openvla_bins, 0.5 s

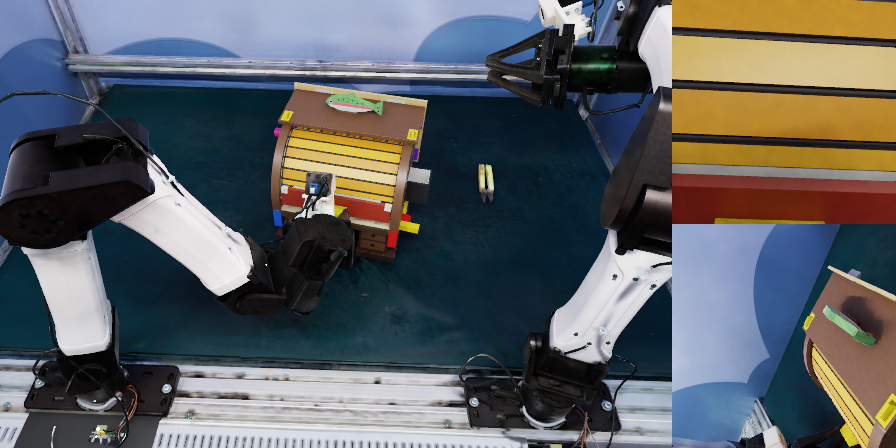R 219 -210 678, -91 -12 39, 34 29 90, 32. L -7 -15 794, 23 -55 80, 97 14 -19, 40. Camera 686, 0 -68 -74

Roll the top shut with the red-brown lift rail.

128 128 128 128 128 128 87 127 134 133 130 127 129 100
